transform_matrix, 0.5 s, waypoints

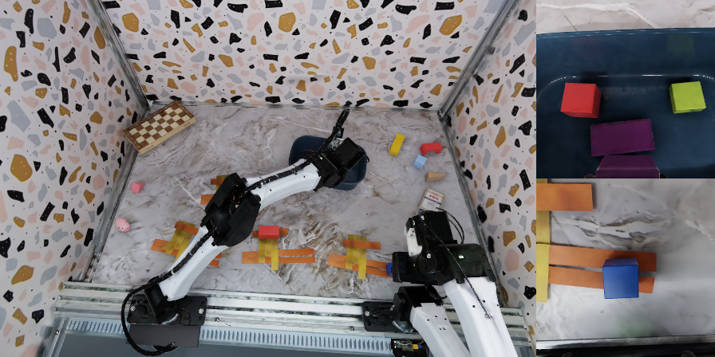R 94 -304 104, 20 -3 -98, -5 -100 2, 57. L 425 -132 96, 71 -11 -70, -20 -98 -4, 29. Camera -143 18 893, 54 3 -84, 3 -100 -2
right matrix: 0.978 -0.052 0.203 0.094 -0.048 -0.998 -0.027 -0.304 0.204 0.017 -0.979 0.104; gripper: 0.057
left matrix: 0.678 -0.195 0.708 0.425 -0.164 -0.980 -0.113 -0.132 0.716 -0.039 -0.697 0.096; gripper: 0.029

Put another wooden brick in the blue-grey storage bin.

right matrix: 0.985 -0.023 0.168 0.116 -0.021 -1.000 -0.014 -0.303 0.168 0.010 -0.986 0.056; gripper: 0.056
left matrix: 0.669 -0.214 0.712 0.476 -0.159 -0.977 -0.144 -0.145 0.726 -0.017 -0.687 0.061; gripper: 0.018
